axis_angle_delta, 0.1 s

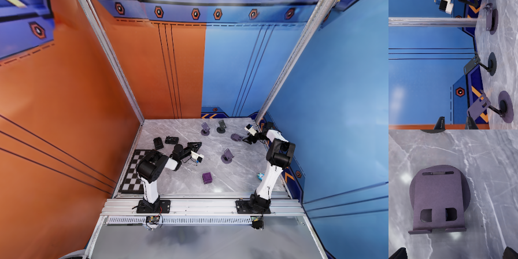R 500 -389 56, 46 49 -74, 74 -68 1, 82. L 368 15 146, 57 -82 -2, -1 1 -100, 18. Camera -114 55 885, 64 0 -76, 0 -100 0

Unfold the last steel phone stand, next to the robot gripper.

right position: -0.8 1.2 0.1; rotation: 0.68 0.18 0.71 3.5; gripper: 8.2
left position: 0.0 0.0 0.0; rotation: -0.68 -0.74 0.00 0.1; gripper: 1.8
